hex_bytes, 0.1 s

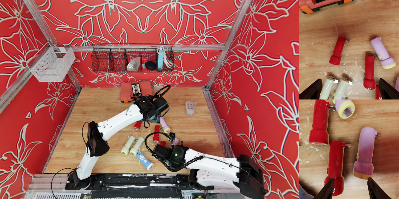R 105 801 272, 3 86 51, 99 4 -11, 57. L -19 698 444, -7 89 45, 99 12 -7, 91. Camera 882, -1 77 64, 100 1 0

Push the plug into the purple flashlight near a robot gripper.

81181680A7E67F483863E8137FD80080780082F06A
